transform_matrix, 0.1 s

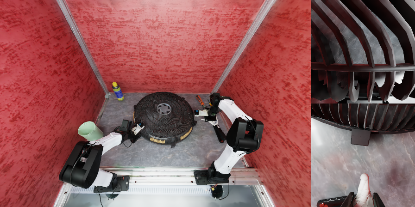R 362 -376 103, 6 0 -100, 97 -24 6, 20. L 296 165 16, 32 -40 -86, -77 -64 1, 27. Camera -25 52 797, 63 -4 -77, -6 -100 1
right matrix: 0.242 0.968 0.060 0.362 0.970 -0.243 -0.002 -0.376 0.013 0.058 -0.998 0.103; gripper: 0.020
left matrix: 0.549 -0.772 0.322 0.296 -0.657 -0.636 -0.405 0.165 0.517 0.011 -0.856 0.016; gripper: 0.027

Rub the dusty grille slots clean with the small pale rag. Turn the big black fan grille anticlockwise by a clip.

right matrix: 0.242 0.968 0.058 0.362 0.970 -0.243 -0.002 -0.376 0.013 0.057 -0.998 0.103; gripper: 0.000
left matrix: 0.716 -0.576 0.394 0.279 -0.498 -0.817 -0.289 0.165 0.489 0.011 -0.872 0.018; gripper: 0.010
